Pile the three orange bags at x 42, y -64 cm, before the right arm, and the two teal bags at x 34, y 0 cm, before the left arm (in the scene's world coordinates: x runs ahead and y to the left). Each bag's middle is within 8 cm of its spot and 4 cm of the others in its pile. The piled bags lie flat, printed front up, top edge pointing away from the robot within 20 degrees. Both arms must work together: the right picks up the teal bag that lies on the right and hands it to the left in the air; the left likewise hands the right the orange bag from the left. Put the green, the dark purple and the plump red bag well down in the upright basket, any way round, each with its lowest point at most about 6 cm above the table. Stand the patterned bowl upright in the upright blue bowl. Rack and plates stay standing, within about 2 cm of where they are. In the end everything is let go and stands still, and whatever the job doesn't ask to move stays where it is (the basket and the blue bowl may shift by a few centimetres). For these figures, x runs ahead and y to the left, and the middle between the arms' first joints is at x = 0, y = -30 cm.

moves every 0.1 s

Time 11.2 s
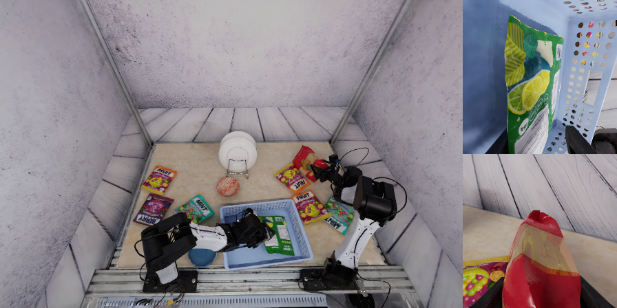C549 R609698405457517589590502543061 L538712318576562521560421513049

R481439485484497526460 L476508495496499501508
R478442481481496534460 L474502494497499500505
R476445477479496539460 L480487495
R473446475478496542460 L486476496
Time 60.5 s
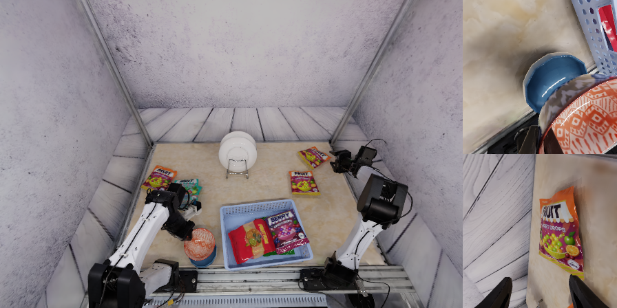C549 R630696413477552582511585449055 L457695310526595484583469453005

hold
hold
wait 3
R499510507500499500500 L500509501
R497522514 L501519501
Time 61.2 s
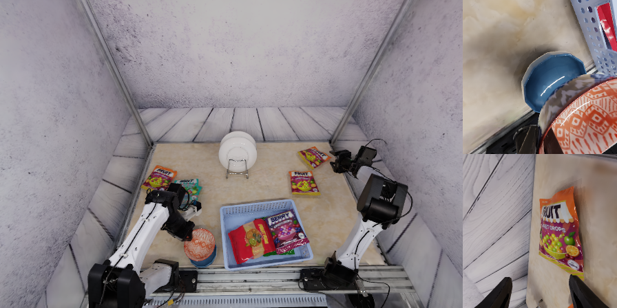C549 R631697413477552582511585449056 L458696309527595484582469453005

R495536522500497500500 L501528501
R494546524500497500500 L501532501
R491542522501497499500 L501528504
R489533518503497499500 L502525506
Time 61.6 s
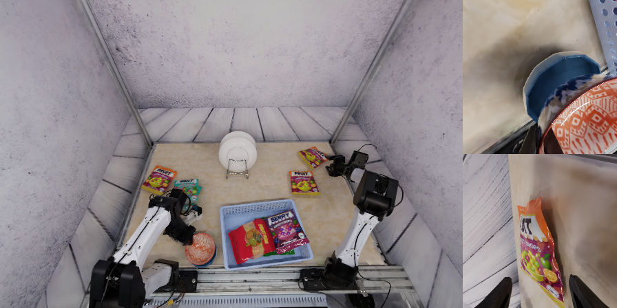C549 R631713418475555580511583446056 L457704308527595483582468453005

R489519520504498498500 L502522506
R491510523504499498500 L502521505
R490507525 L501516504
R487508525 L501512503
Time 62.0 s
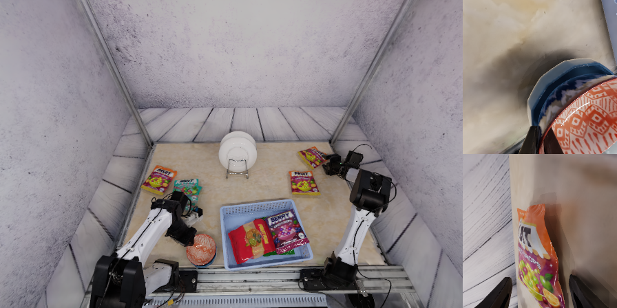C549 R629715424474551582514586450055 L457708309527595484582469453005

R487508524 L501508502500499501514
R487509522 L501507501
R489506514497501501483 L500506500499499501509
R491504505497500502483 L499505500
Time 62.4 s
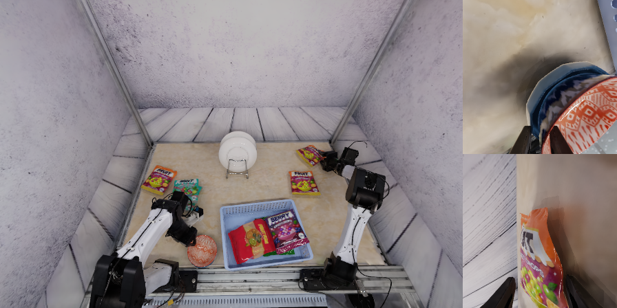C549 R628716430474551582514586451044 L458708309528595484582468452017

R493500500497500502460 L498504501499499502509
R495496499498500501461 L497503501499499502510
R495492500499500501475 L494490503499499502508
R496490499499501501494 L492477506
